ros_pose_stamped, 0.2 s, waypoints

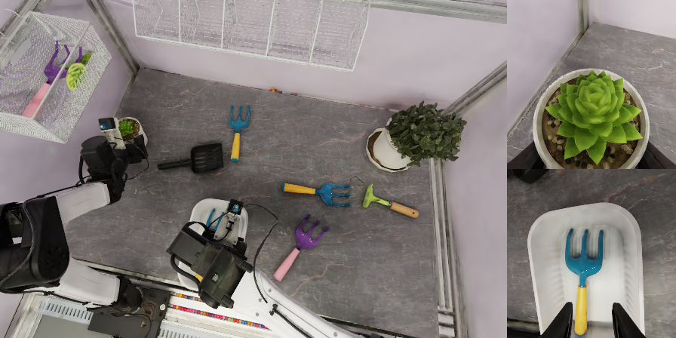R 191 87 127, 34 17 -92, -7 -98 -21, 38. L 438 459 68, 81 28 -52, 33 -94 0, 78. Camera 152 -2 781, 35 7 -94, 19 -98 0
right_pose: {position: {x: 0.1912, y: 0.0868, z: 0.1268}, orientation: {x: -0.979, y: 0.051, z: -0.170, w: 0.096}}
right_gripper: {position: 0.0382}
left_pose: {position: {x: 0.4375, y: 0.4586, z: 0.0676}, orientation: {x: -0.859, y: -0.147, z: -0.484, w: 0.080}}
left_gripper: {position: 0.0775}

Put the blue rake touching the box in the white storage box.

right_pose: {position: {x: 0.2711, y: 0.1083, z: 0.1267}, orientation: {x: -0.969, y: 0.039, z: -0.207, w: 0.130}}
right_gripper: {position: 0.0538}
left_pose: {position: {x: 0.4422, y: 0.4399, z: 0.0899}, orientation: {x: -0.860, y: -0.127, z: -0.490, w: 0.069}}
left_gripper: {position: 0.0362}
